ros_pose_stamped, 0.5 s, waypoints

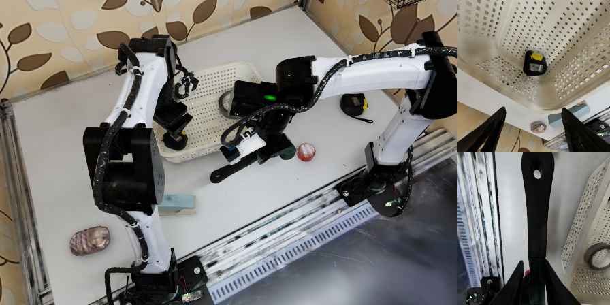R 151 -21 136, 2 19 -98, 100 7 3, 29. L 331 150 149, 11 9 -99, -89 -43 -14, 81. Camera -167 217 811, 45 -23 -86, -45 -89 0
right_pose: {position: {x: 0.1510, y: -0.0210, z: 0.1361}, orientation: {x: -0.678, y: -0.729, z: -0.076, w: 0.057}}
right_gripper: {position: 0.0294}
left_pose: {position: {x: 0.3309, y: 0.1503, z: 0.1490}, orientation: {x: -0.846, y: 0.528, z: -0.023, w: 0.065}}
left_gripper: {position: 0.0810}

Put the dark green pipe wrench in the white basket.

right_pose: {position: {x: 0.2812, y: -0.0377, z: 0.1694}, orientation: {x: -0.729, y: -0.679, z: -0.065, w: 0.056}}
right_gripper: {position: 0.0117}
left_pose: {position: {x: 0.2515, y: 0.2658, z: 0.1672}, orientation: {x: -0.976, y: 0.163, z: -0.138, w: 0.035}}
left_gripper: {position: 0.0744}
